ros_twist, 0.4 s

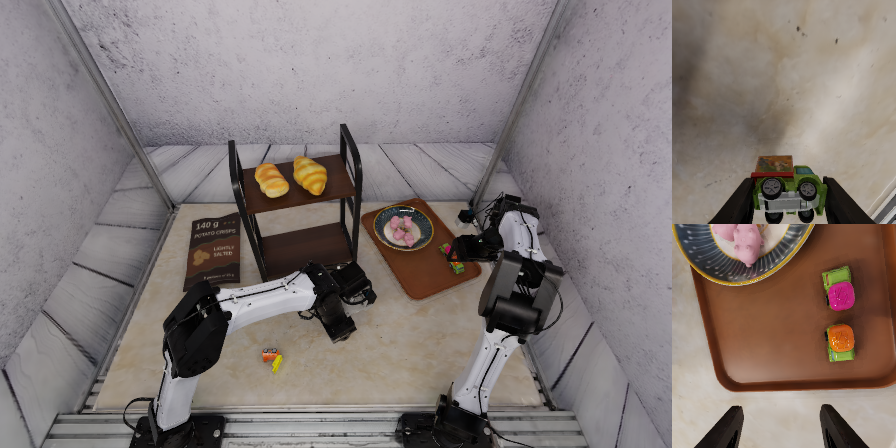R 410 -411 121, 23 33 -92, 18 -94 -29, 54. L 225 -65 71, 2 -18 -98, -88 -47 7, 46. Camera -130 -59 886, 66 0 -75, -1 -100 -1

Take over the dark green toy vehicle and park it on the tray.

right_twist: {linear: {x: -0.067, y: 0.080, z: 0.054}, angular: {x: 0.46, y: 0.14, z: -0.49}}
right_gripper: {position: 0.054}
left_twist: {linear: {x: 0.023, y: -0.042, z: 0.066}, angular: {x: -0.67, y: 0.06, z: 0.10}}
left_gripper: {position: 0.035}
